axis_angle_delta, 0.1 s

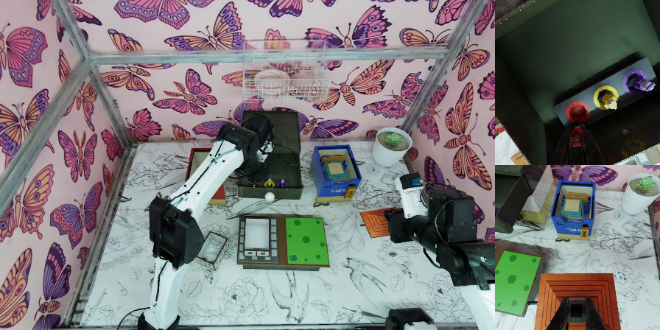R 234 -281 274, 74 10 -67, 14 -99 0, 16. L 402 51 206, 26 -16 -95, -54 -84 0, 10. Camera -123 71 906, 64 0 -77, -1 -100 -1

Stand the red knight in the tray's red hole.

right position: 0.0 0.0 0.0; rotation: 0.47 -0.87 0.12 0.1; gripper: 1.0
left position: 0.3 -0.2 -0.3; rotation: -0.09 0.94 0.33 0.1; gripper: 0.0
